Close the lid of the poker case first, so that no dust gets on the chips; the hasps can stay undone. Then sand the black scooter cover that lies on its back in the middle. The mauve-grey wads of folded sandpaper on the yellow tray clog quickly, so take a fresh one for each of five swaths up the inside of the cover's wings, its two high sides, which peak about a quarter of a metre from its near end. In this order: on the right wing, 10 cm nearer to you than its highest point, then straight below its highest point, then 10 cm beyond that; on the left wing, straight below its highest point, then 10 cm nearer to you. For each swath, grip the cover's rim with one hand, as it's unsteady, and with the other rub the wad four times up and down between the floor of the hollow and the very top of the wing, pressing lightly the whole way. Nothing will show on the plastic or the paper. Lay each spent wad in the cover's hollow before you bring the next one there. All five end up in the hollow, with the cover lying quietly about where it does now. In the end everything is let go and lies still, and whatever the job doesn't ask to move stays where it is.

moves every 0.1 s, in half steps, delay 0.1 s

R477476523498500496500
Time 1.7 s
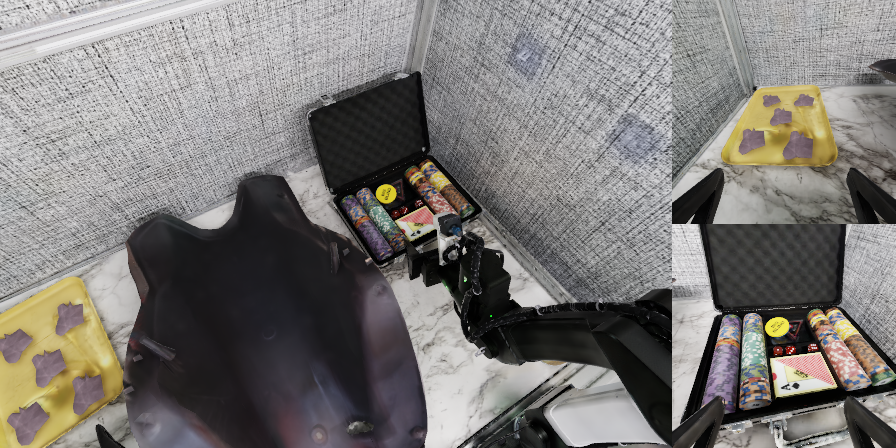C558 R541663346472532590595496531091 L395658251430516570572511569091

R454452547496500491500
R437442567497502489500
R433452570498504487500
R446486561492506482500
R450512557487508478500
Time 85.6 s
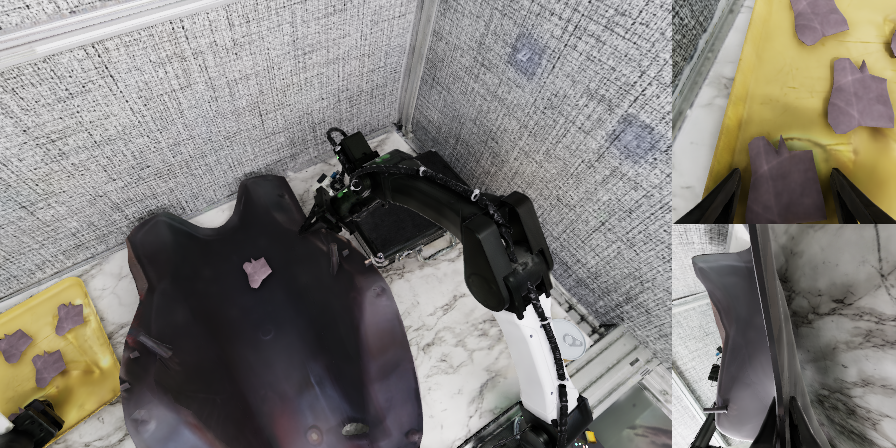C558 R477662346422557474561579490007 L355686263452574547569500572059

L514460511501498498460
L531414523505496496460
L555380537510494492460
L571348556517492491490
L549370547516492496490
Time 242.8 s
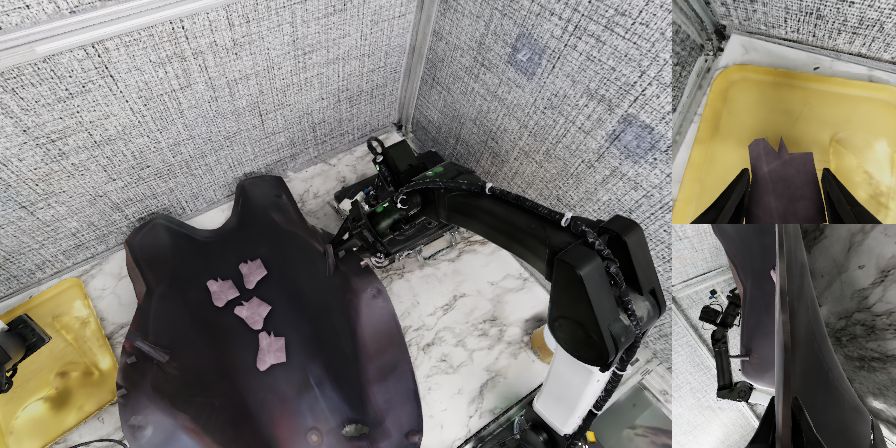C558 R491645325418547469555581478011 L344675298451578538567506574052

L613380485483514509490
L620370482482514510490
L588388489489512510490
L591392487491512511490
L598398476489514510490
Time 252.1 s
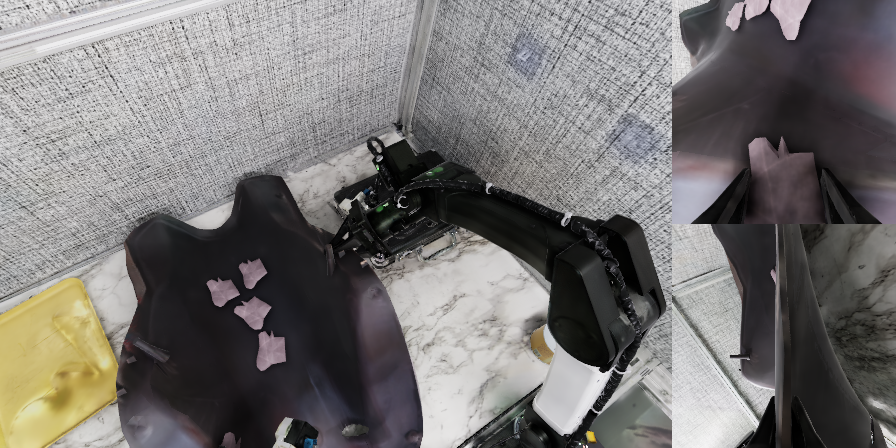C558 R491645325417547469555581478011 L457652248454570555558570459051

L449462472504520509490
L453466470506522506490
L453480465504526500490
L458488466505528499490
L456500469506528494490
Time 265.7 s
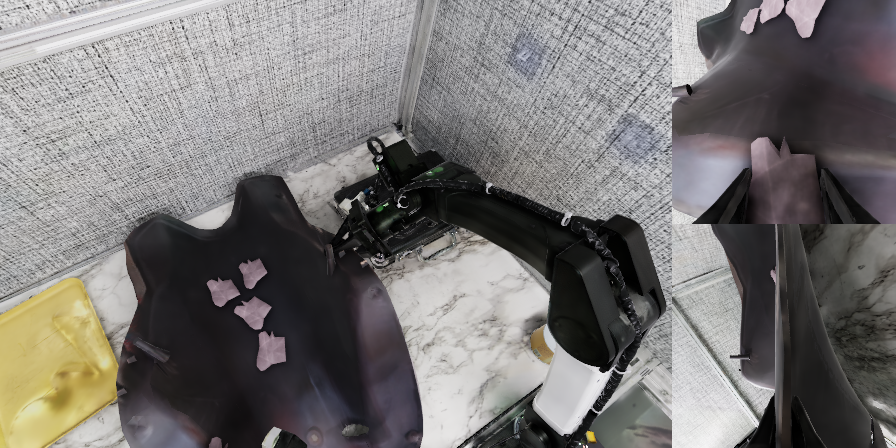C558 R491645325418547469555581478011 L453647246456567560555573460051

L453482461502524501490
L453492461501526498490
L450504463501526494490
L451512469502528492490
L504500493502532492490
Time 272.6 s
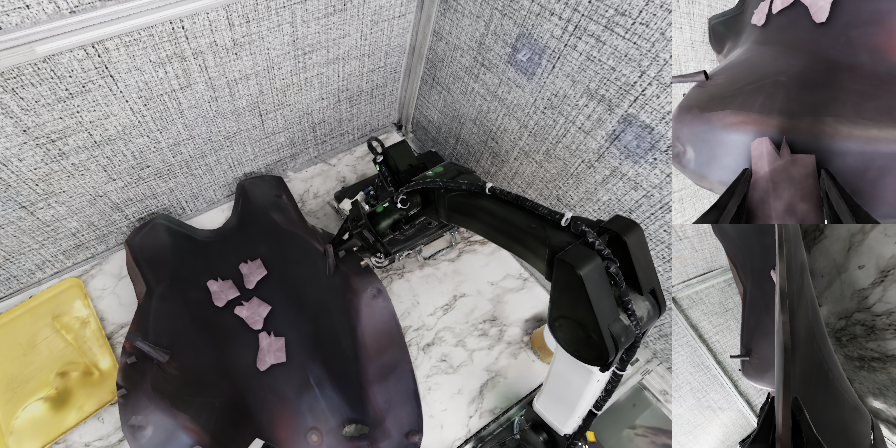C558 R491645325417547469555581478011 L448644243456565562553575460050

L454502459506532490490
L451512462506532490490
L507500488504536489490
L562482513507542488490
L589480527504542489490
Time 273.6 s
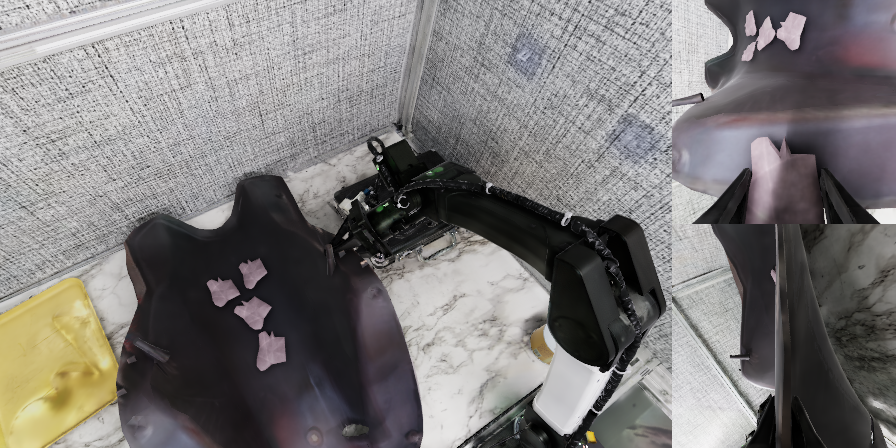C558 R491645325417547469555581478011 L451646241480567572548571448050

L546532541503500479490
L559534537489490475490
L558538539484480476490
L549536536482472480490
L532528528487466483490
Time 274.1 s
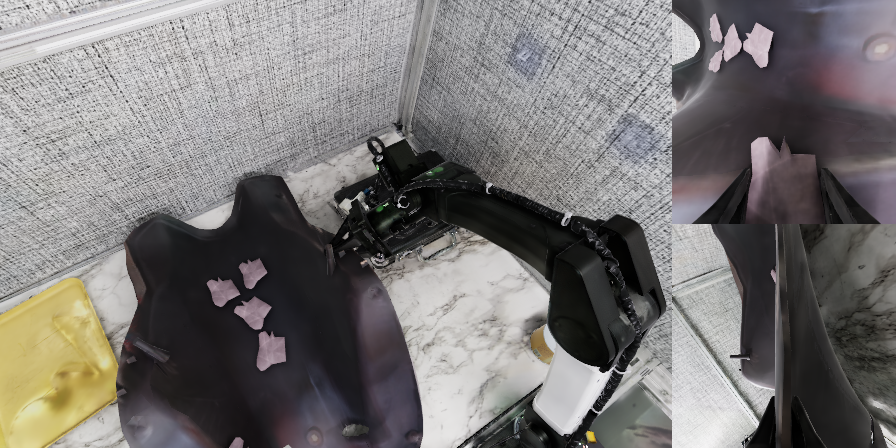C558 R491645325417547469555581478011 L459657248482576563553561442050

L526524527490464485490
L520530521490464489490
L519532518492464490490
L515538514492464490490
L514544508491466492490
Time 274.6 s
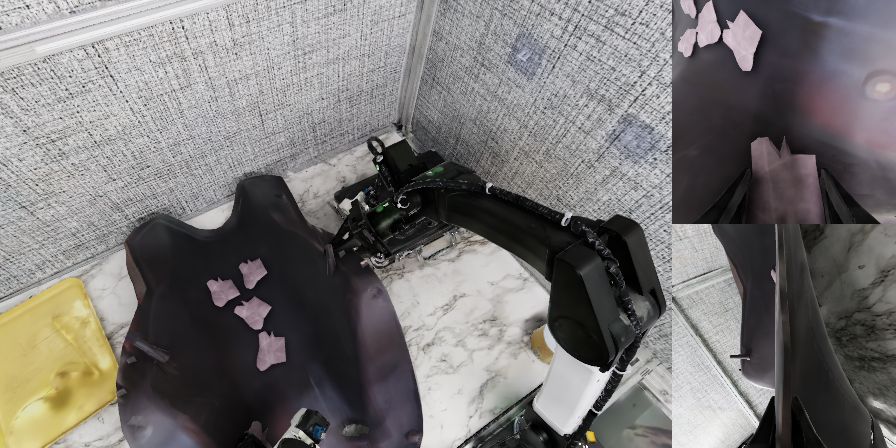C558 R491645325417547469555581478011 L465663253474582550567553448050

L511546504492466490490
L508548502491468492490
L510546503494470490490
L512546503497472489490
L524542507499474486490
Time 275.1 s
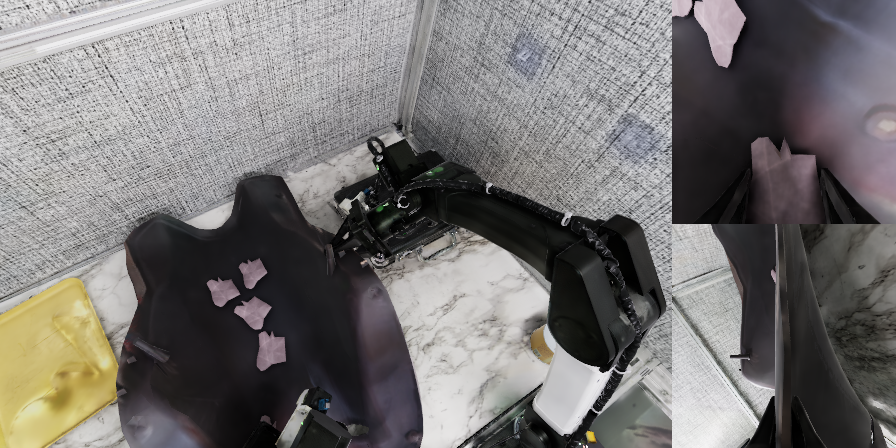C558 R491645325417547469555581478011 L468672256467585540577549459050

L535538511501478482490
L531528511502484485490
L536522514504486481490
L543524518505488480490
L548524521504490477490
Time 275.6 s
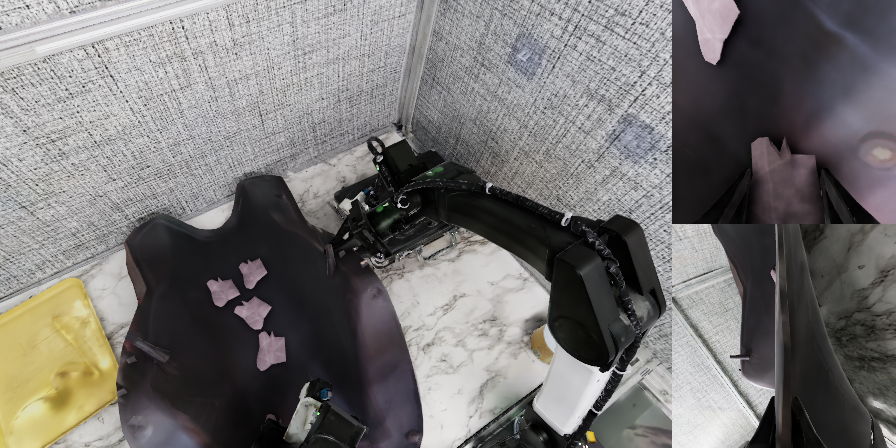C558 R491645325417547469555581478011 L470675257464586537582548469050

L548524521504492477490
L532508517506494482490
L518492513506496490490
L514492511506498490490
L511492509504500493490
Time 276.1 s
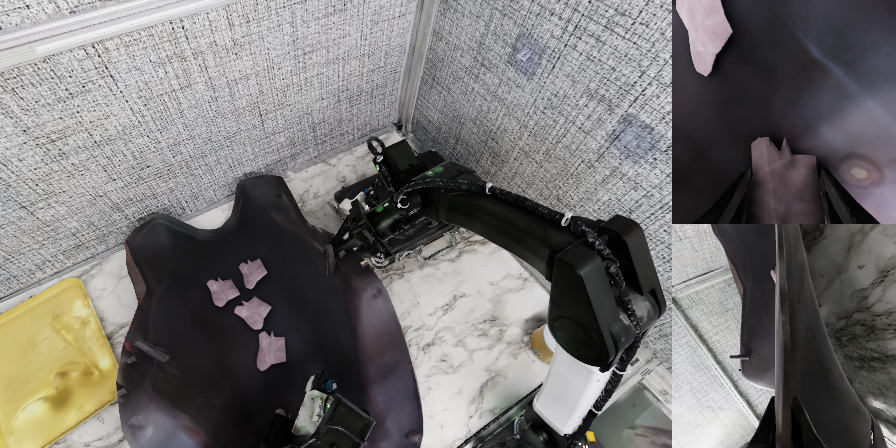C558 R491645325417547469555581478011 L474676259466586537585545474050

L509498505501500494490
L507498504501500494490
L507498504501500494490
L508498502
L506498501
L505498503
L503498502
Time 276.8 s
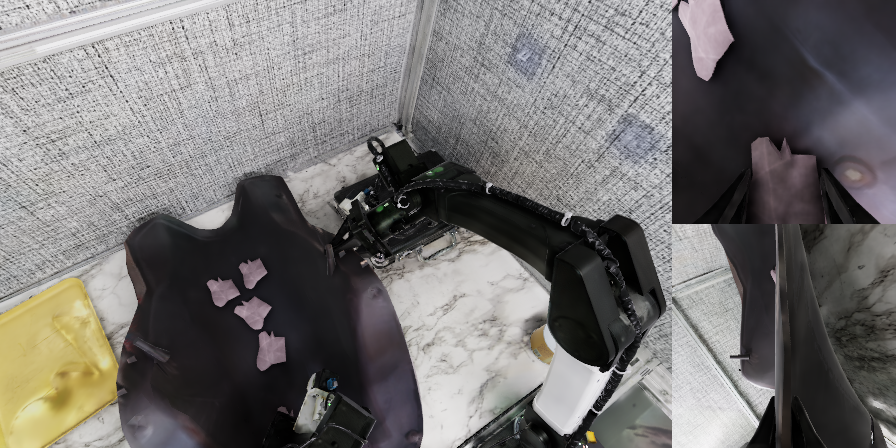C558 R491645325417547469555581478011 L475676260468587538586544474050

L503498502
hold
hold
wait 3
L504490509504490489490
L507482516508482479490
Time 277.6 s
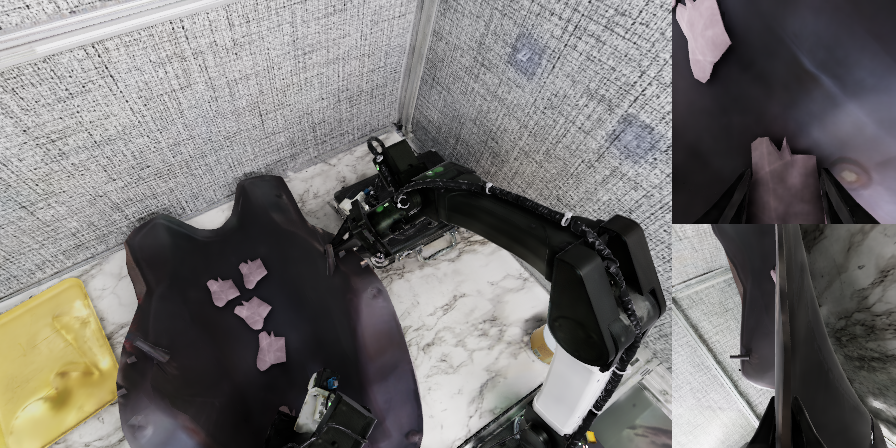C558 R491645325417547469555581478011 L475676260469587538587542474050

L515480523511476469490
L514482527513470466490
L514492527512468463490
L517498526512470463490
L514500520510478471490
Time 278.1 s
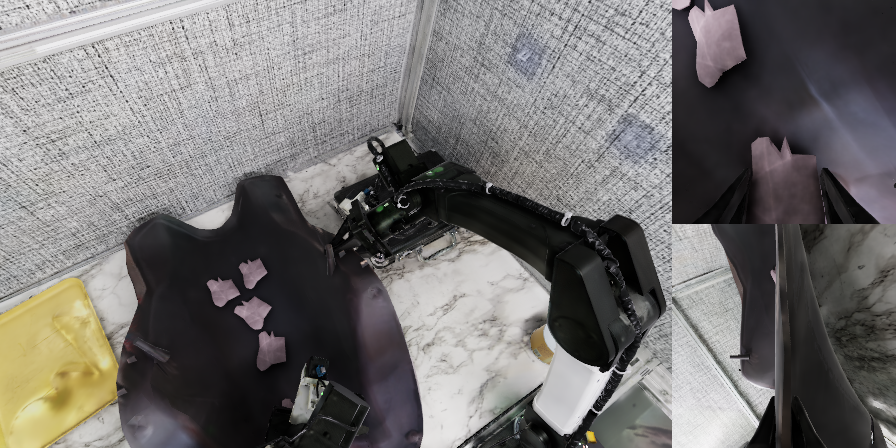C558 R491645325417547469555581478011 L477674264478589539596528490050

L511504516509484477490
L509510512507486481490
L506514510506486482490
L502520508503486483490
L501524503501488487490
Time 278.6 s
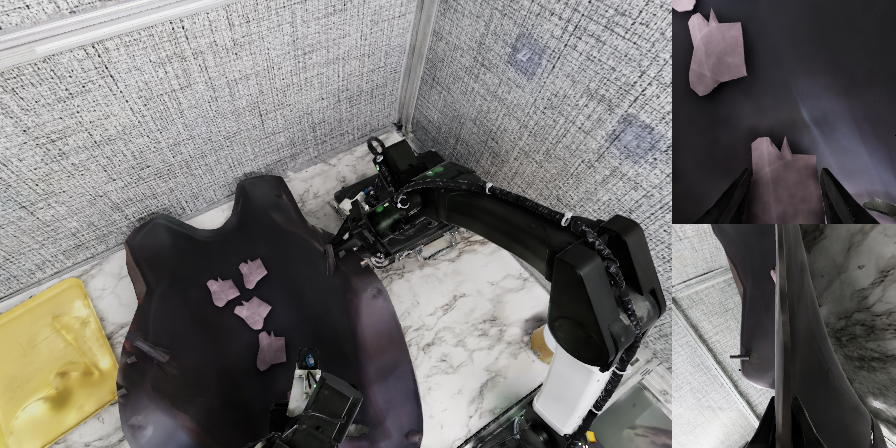C558 R491645325417547469555581478011 L480674267486589543599514502050

L498522499500492493490
L496522495
L494522494
L493522491
L492522490
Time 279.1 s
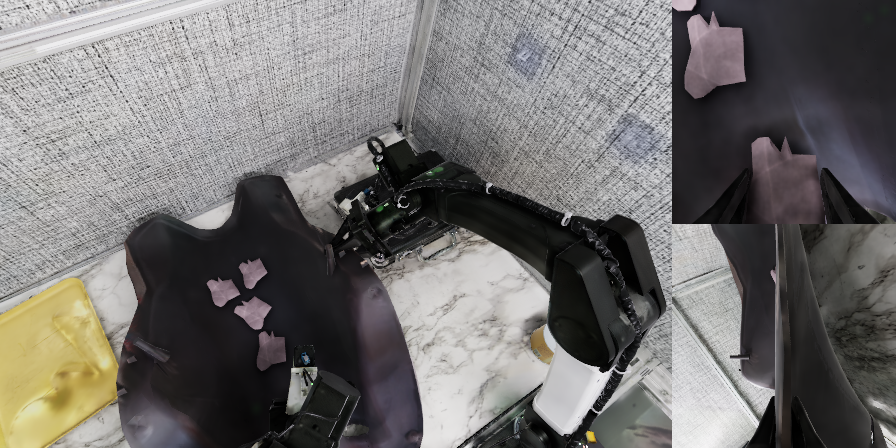C558 R491645325417547469555581478011 L481674269489589544599509506050

L492524490495500501490
L493520491
L496516495
L498508499
L498504499
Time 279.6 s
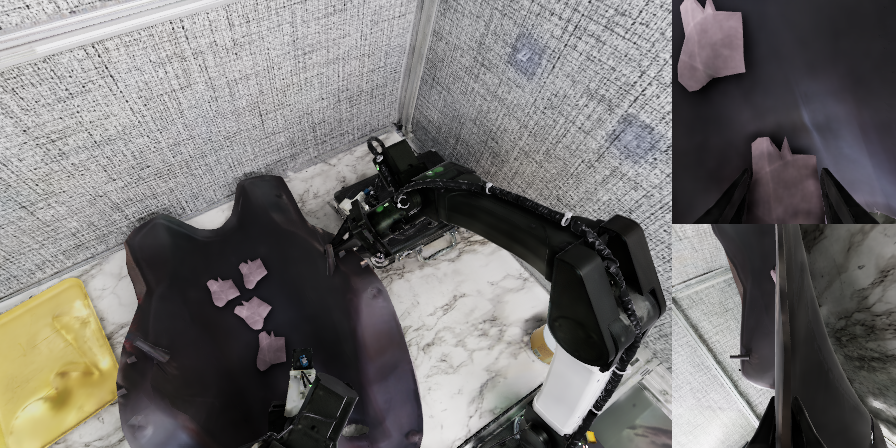C558 R491645325417547469555581478011 L480677268489590543599509507050

hold
hold
hold
hold
L500500500500500500514
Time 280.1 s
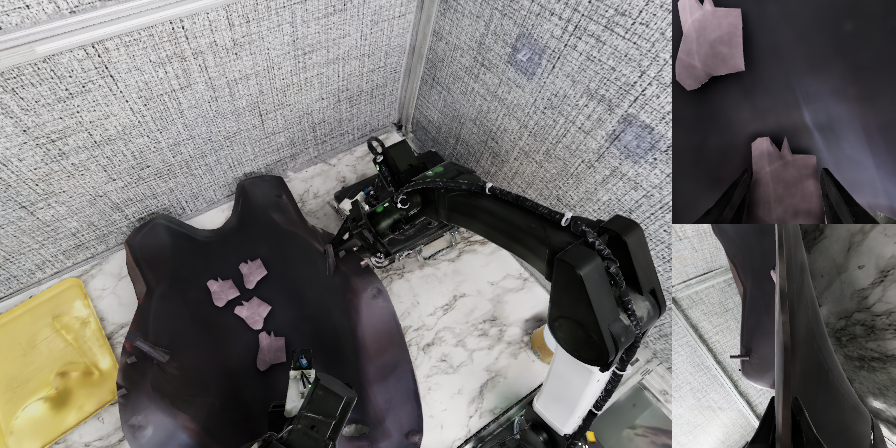C558 R491645325417547469555581478011 L480677268489590542599509507050

L500500500500500500513
R500500500500500500517 L506472513509500496512
R500500500500500500517 L514446524518500492500
R501502498490504497512 L518432532523500488500
R505504487472510488519 L515404523519500491500
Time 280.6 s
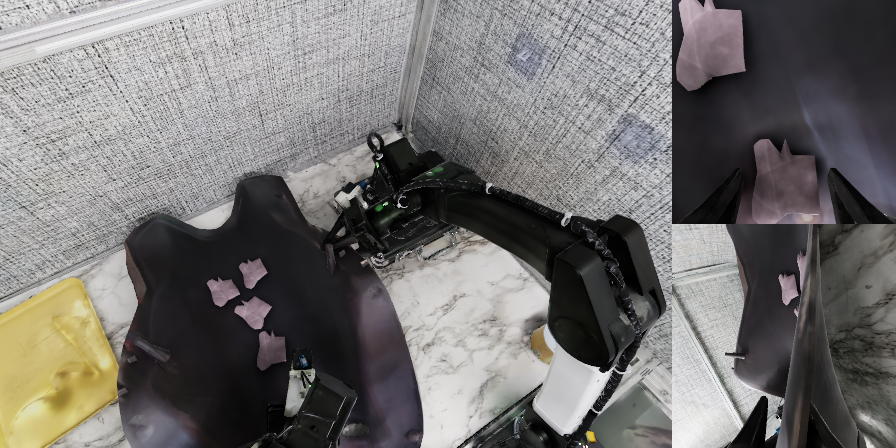C558 R491644327416547471551586492026 L480676268489589543599509507062

R506506485466512487518 L509384512516500493500
R506506485466512487510 L505374499509500496500
R506506485466512487500 L501402491
R518498490469510489500 L492416470496500502500
R525492496476510490500 L486422457490500506500
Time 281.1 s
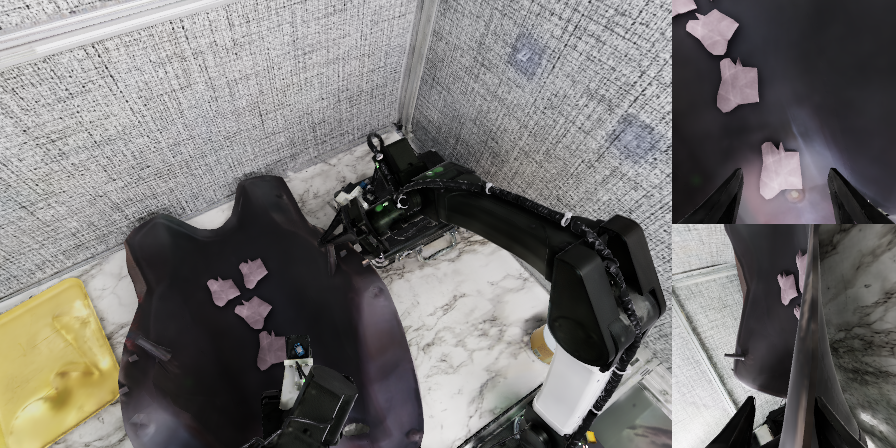C558 R491645326417548471552584489045 L481660271492586550600504508062

R532484505481508493500 L484408449489500507500
R528482507486506496500 L488416458494500503500
R540476514489506498500 L488418453494500503500
R546474513489504498500 L487430448492500505500
R548472512489504498500 L488432449494500503500
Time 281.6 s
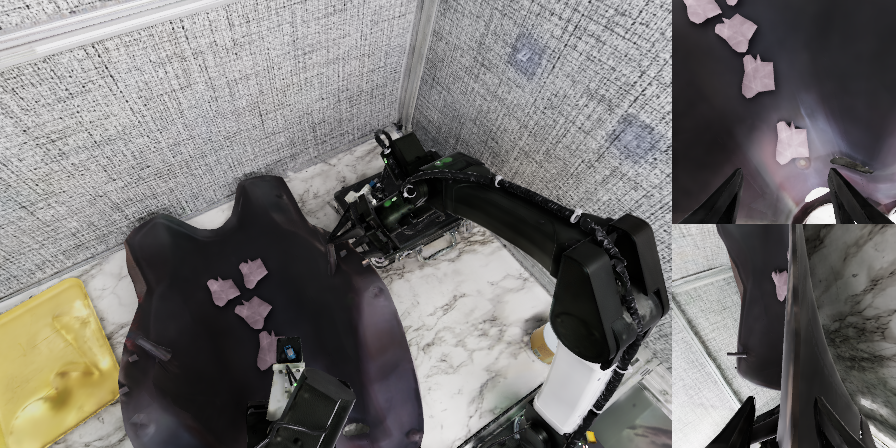C558 R496642327418549470555582484045 L479648265490589545599508507062

R545474510488502500500 L488434453496500502500
R537482503487502499500 L487438460
R527490497484502500500 L491450469497498501500
R524496498484502500500 L495462476
R522498499484502500500 L499470483
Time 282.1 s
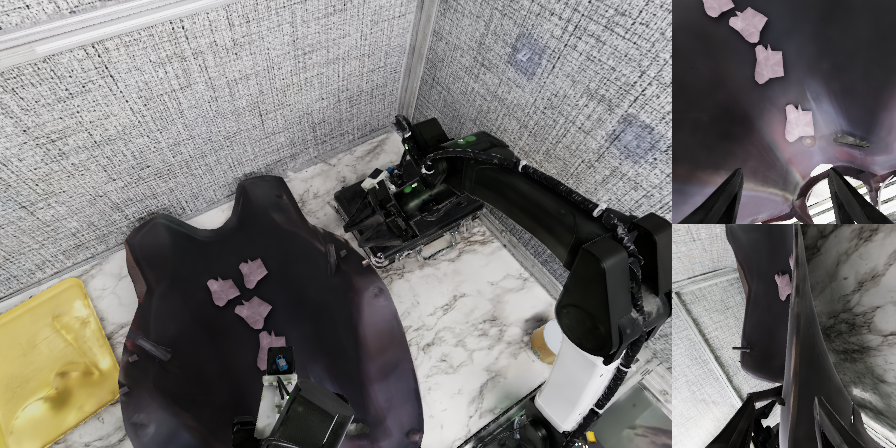C558 R503637330418549471555582485045 L477640259488590541599510506062

R521496503484504500500 L501476487
R519498507484504500500 L503476490
R519500507484504500500 L504474493
R519502507484504500500 L503476495505500499500
R516508505482504499500 L499482497
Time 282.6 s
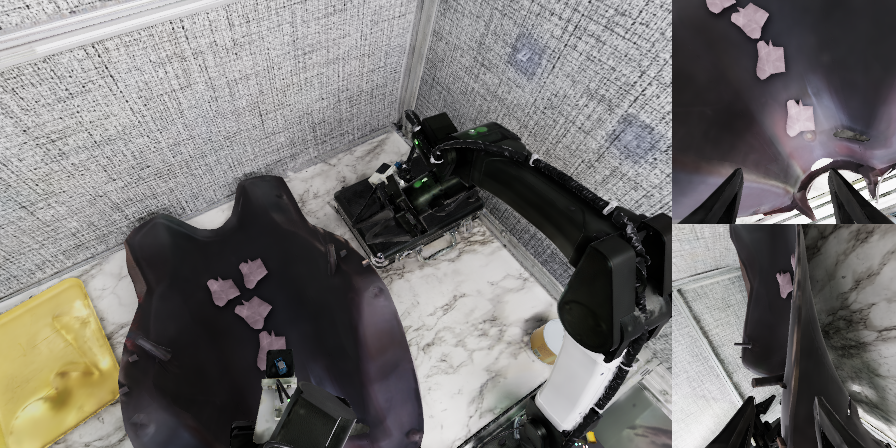C558 R506634331418549472554583487045 L477639258488591540599510506062

R510512503482504499500 L498490499
R503512502482504499500
R503512502482504499500
R502512504482504499500
R501514505482506499500
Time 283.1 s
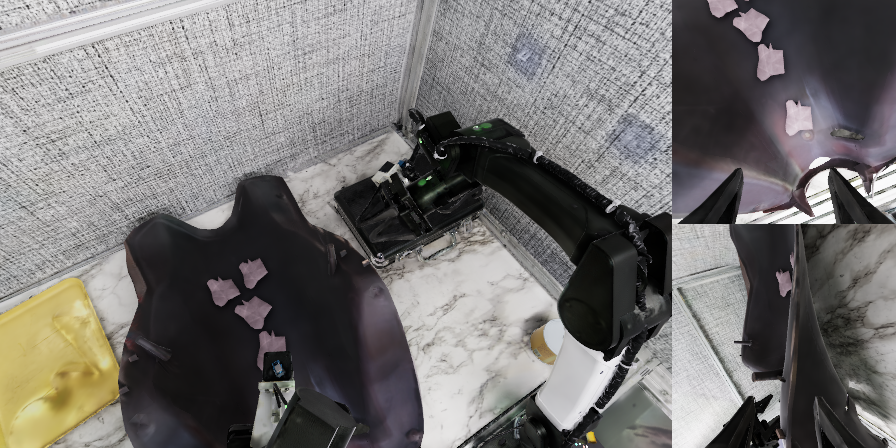C558 R507634331418549471555583486045 L477637257488590542599510507062

R502512504485504498500
R502506501489504498500
R501502498491504499500
hold
hold
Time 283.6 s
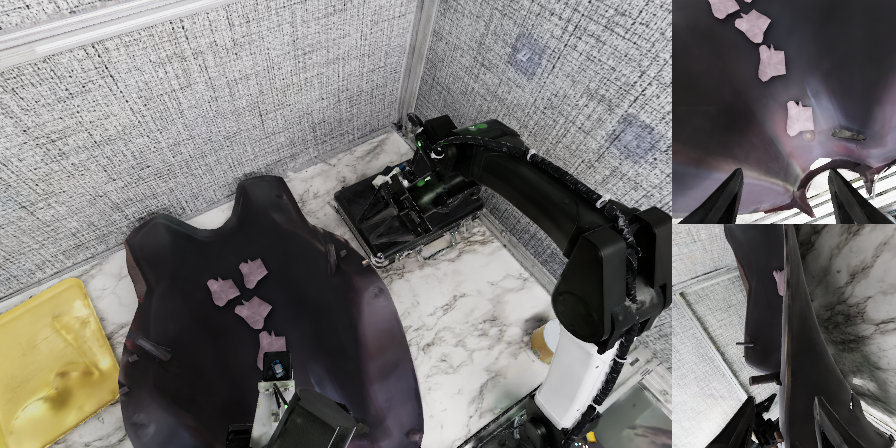C558 R507635331418548469555581480045 L477637257488590542599510507062

hold
hold
hold
hold
hold
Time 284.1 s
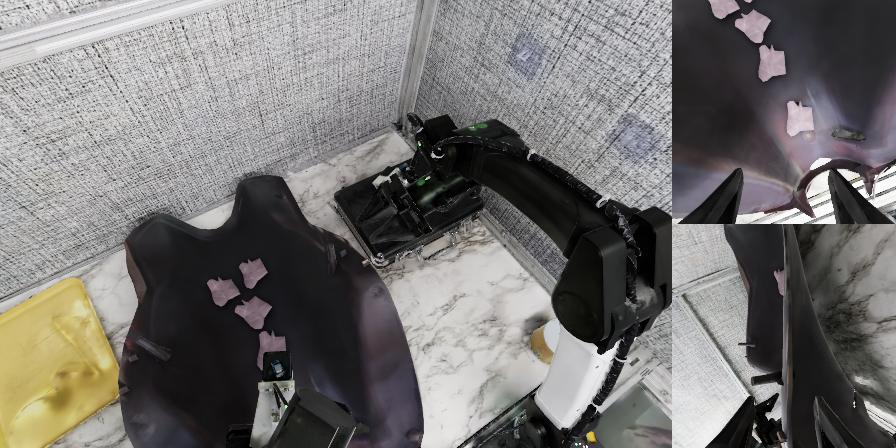C558 R507635331417547469554581479045 L477637257488590542599510507062

hold
hold
hold
hold
hold
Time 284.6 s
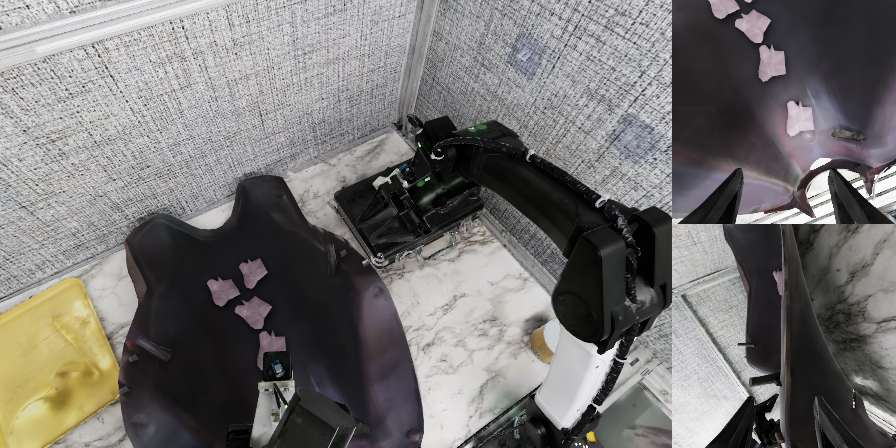C558 R507636331418547469555581478045 L477637257488590542599510507062

hold
hold
hold
hold
hold
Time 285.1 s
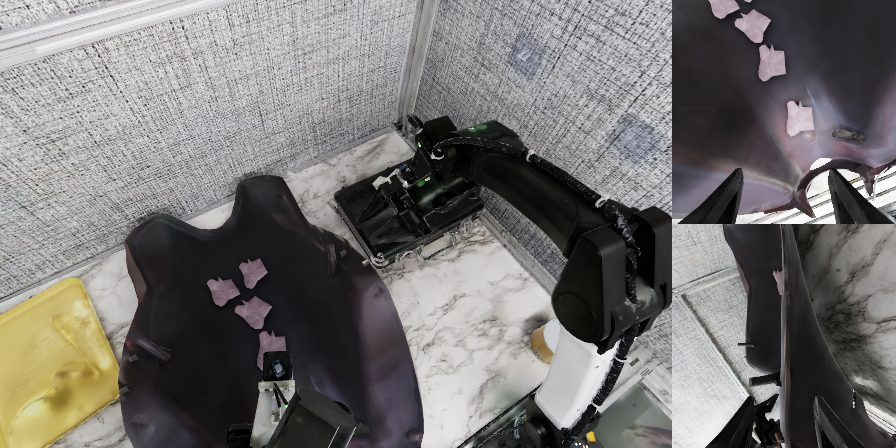C558 R507636331418547469555581478045 L477637257488590542599510507062

done
